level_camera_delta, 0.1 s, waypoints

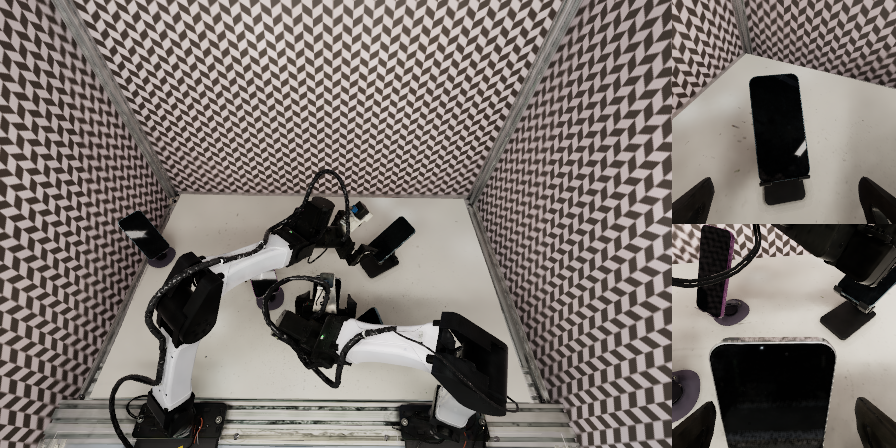R -12 733 351, 10 49 86, 99 0 -11, 98. L 87 684 506, 84 44 33, 37 -1 -93, 98. Camera 869, 1 78 63, 100 -1 0

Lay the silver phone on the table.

R493501504499498504501 L500500500500500501500
